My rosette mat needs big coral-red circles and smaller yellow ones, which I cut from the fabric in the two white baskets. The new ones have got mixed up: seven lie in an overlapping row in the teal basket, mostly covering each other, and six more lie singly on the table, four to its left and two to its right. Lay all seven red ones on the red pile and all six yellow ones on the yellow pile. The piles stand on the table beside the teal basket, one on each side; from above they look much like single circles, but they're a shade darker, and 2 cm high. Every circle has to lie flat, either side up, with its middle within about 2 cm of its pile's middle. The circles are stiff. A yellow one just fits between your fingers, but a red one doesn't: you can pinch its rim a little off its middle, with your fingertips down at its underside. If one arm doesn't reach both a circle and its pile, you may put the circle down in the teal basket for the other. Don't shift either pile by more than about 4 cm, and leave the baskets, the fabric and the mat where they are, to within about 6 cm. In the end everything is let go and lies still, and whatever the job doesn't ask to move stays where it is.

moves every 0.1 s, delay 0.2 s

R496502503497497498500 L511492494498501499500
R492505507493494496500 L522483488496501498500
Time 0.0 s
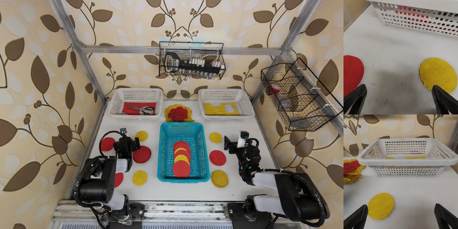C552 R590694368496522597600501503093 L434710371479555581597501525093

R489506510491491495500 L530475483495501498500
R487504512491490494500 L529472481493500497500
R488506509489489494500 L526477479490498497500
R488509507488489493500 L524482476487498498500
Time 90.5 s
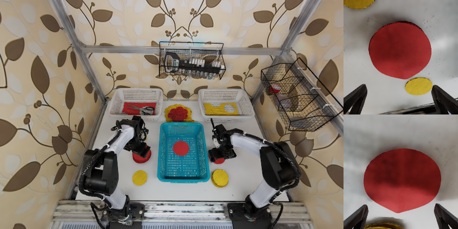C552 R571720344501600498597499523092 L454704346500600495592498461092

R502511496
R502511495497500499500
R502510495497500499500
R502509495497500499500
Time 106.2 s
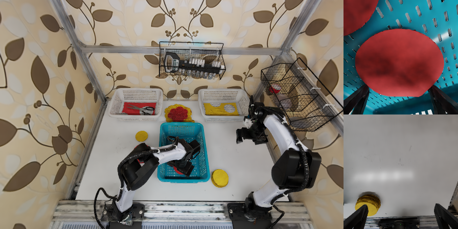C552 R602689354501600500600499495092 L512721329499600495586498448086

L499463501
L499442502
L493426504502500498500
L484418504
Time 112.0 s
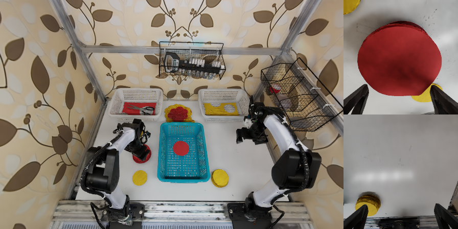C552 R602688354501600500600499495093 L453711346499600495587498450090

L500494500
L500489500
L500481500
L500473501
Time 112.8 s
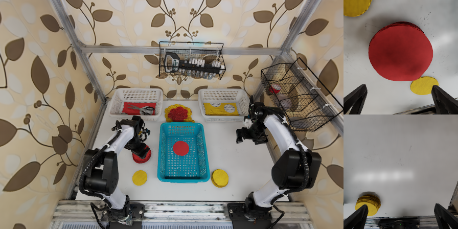C552 R602688354501600500600499495093 L453705346499600496587499450092

L540476494496497499500
L527488493495496500500
L529493497495496500500
L534494499496497500500
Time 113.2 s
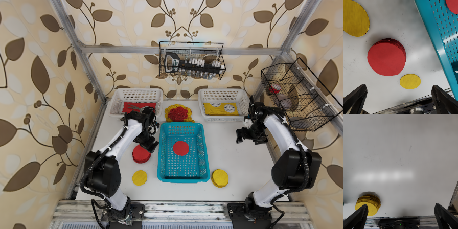C552 R602688354501600500600499495093 L468690349500600501584501446092

L543492503497498500500
L534495502497498499500
L533499502497497500500
L535502503496497500500
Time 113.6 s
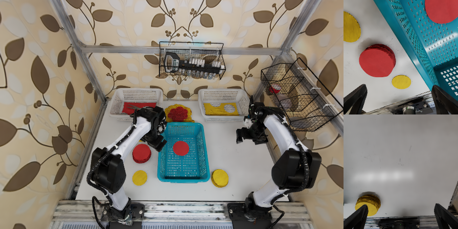C552 R602688354501600500600499495093 L478687349500600501584501446092

L543502506497498501500
L535503504
L532509503497498500500
L532515504496498501500
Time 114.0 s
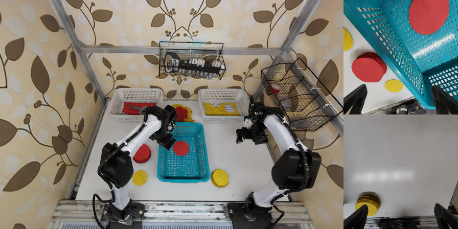C552 R602688354501600500600499495093 L487686351500600500584500446092

L538520509497498501500
L540529510497499501500
L537535509497499500500
L533538512
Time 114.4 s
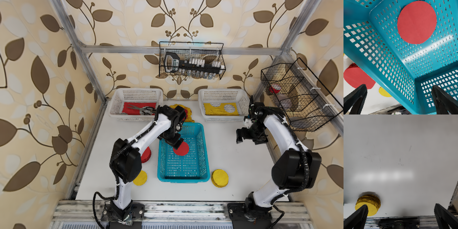C552 R602688354501600500600499495093 L499690352499600499584500445092

L524527511
L520527510
L517525508500498499500
L516528507
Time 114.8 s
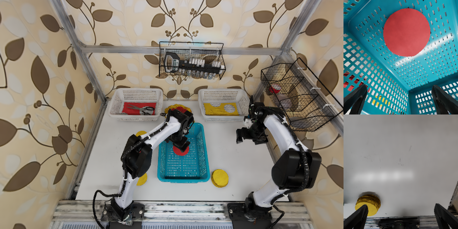C552 R602688354501600500600499495093 L506699354497600496583500444092

L513532505
L512530503
L510526501
L509523500
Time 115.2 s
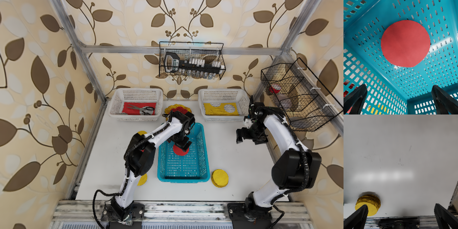C552 R602688354501600500600499495093 L509705357499600498584500446092

L507522499497499501500
L505522497497499501500
L504523496496499501500
L504523496497499501500
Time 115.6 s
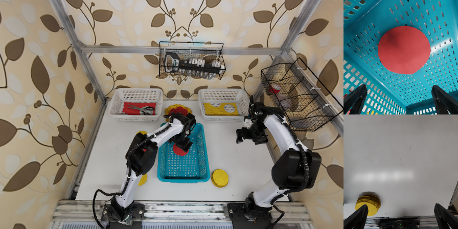C552 R602688354501600500600499495093 L511708358499600498584500446092

L504519497497499501500
L504517497497500501500
L504514497497500501500
L504514496497500501500
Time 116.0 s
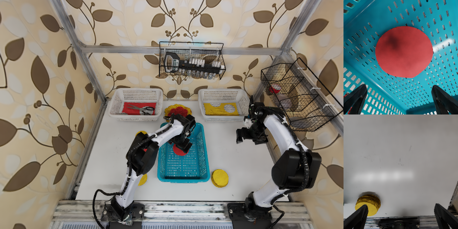C552 R602688354501600500600499495093 L511711358499600498584499446092

L503514496497500501500
L503514496497500501500
L502512495497500502500
L502507496
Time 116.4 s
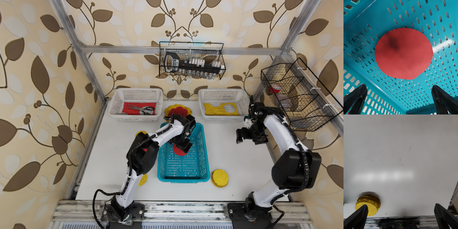C552 R602688354501600500600499495093 L511711358499600498584499446092

L501502498
hold
L500498501
L500498501
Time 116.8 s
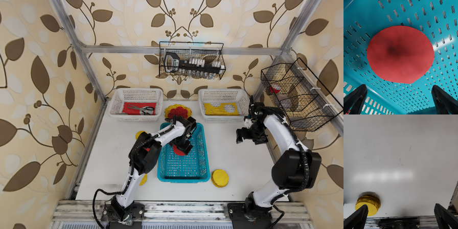C552 R602688354501600500600499495093 L512715357498600495584499445092

L500498501
L500498501
L500498501
L500498501
L501498501
L501498501
hold
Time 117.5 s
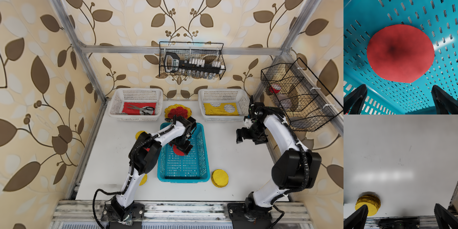C552 R602688354501600500600499495093 L511715356497600495584499446092

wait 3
L499503501500506500500
L498506502500512500500
L497509503500518500500
L496513503500521500500
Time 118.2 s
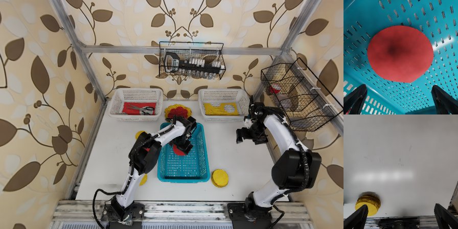C552 R602688354501600500600499495093 L512714357498600495583499444092

L497515502500517500500
L496518500499511500500
L496517500499506500500
L496516501499504501500
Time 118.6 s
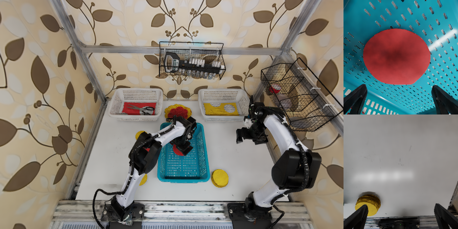C552 R602688354501600500600499495093 L512716357498600496573498432092

L496515501
L496514501
L496512500
L496510500
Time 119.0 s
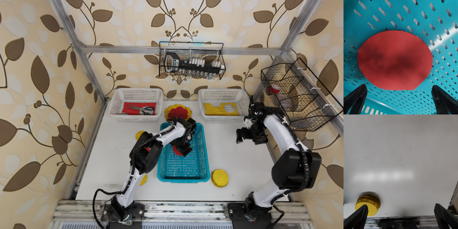C552 R602688354501600500600499495093 L512718357498600495571498430092

L495509500
L495509499
L495509499
L495508499
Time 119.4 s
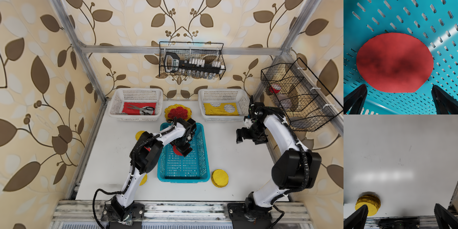C552 R602688354501600500600499495093 L512719357498600496571498429092

L496507500
L497504501
L498502501
L498502500
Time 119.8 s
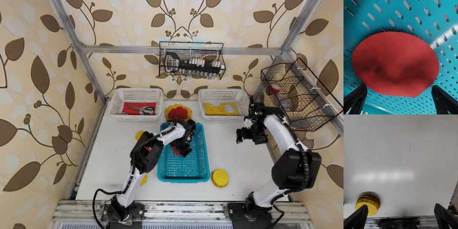C552 R602688354501600500600499495093 L512721357498600495570498429092

hold
hold
hold
hold
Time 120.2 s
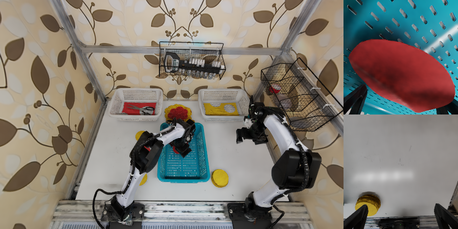C552 R602688354501600500600499495093 L511721357497600495570499429092

hold
hold
hold
hold
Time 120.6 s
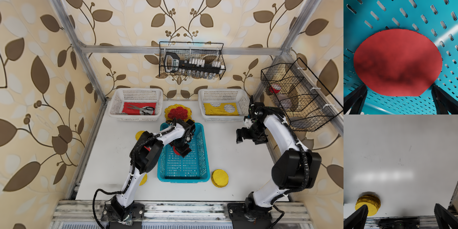C552 R602688354501600500600499495093 L511721357497600495570499429092

L501500500500500500495
L501501500500500500495
L501501500500500500494
L501501500500500500494
L500501500500500500494
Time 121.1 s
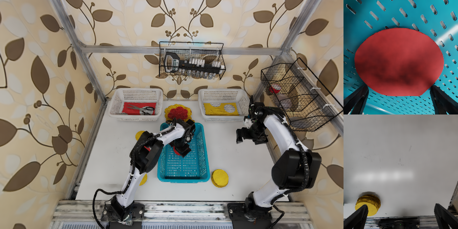C552 R602688354501600500600499495093 L511721357497600495570498429087

L500501500500500500494
L501500500500500500495
L501493500500500500495
L500485500500500500507
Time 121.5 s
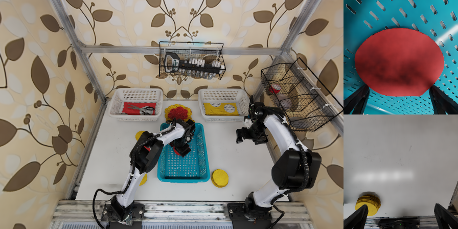C552 R602688354501600500600499495093 L511721357497600495570498429086

L499464498501500499500
L499443497503500498500
L494428493504500498500
L489415489506500497500
L490430490505500497500
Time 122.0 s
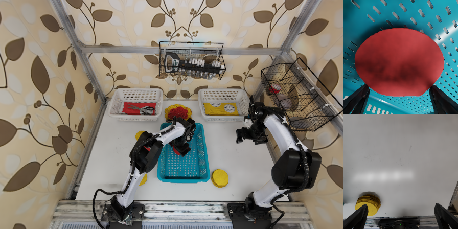C552 R602688354501600500600499495093 L510718356496600493570498429086

L480436486504500497500
L470442483503500498500
L460450483
L454456484
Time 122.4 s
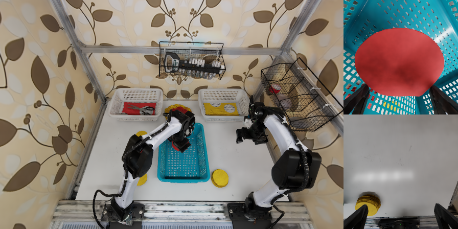C552 R602688354501600500600499495093 L507698354499600497570499429086

L454465486
L454477487502500500500
L454483489
L455486490
